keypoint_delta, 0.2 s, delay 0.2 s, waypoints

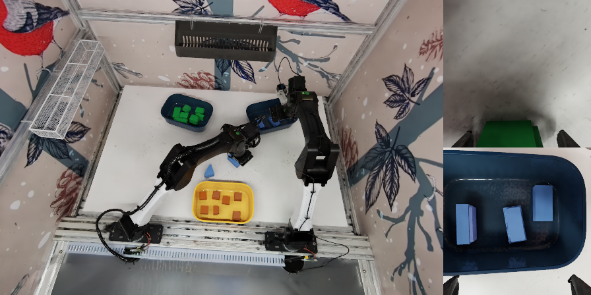R 297 836 630, -2 91 42, 96 -11 27, 90. L 108 958 474, 17 97 17, 69 0 -72, 67. Camera 978, 2 88 48, 100 -2 0

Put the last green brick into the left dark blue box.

R500500500495500500505499500 L498498504499498507509499495
